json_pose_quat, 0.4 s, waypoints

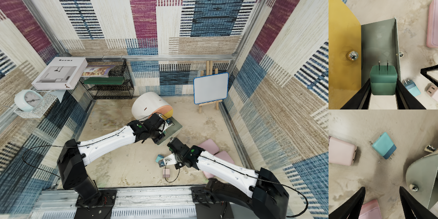R 189 -119 68, 32 25 -91, 87 30 39, 73. L 304 -40 138, 40 -33 -85, -82 -55 -17, 41. Camera -42 -62 800, 63 -1 -78, -3 -100 -1
{"right": {"position": [0.189, -0.119, 0.068], "rotation": [0.061, 0.555, 0.805, 0.199], "gripper": 0.073}, "left": {"position": [0.304, -0.040, 0.138], "rotation": [0.048, 0.839, -0.472, 0.265], "gripper": 0.041}}

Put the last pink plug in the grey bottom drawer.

{"right": {"position": [0.146, -0.099, 0.072], "rotation": [0.026, 0.298, 0.952, 0.063], "gripper": 0.074}, "left": {"position": [0.326, -0.057, 0.127], "rotation": [0.068, 0.867, -0.411, 0.273], "gripper": 0.029}}
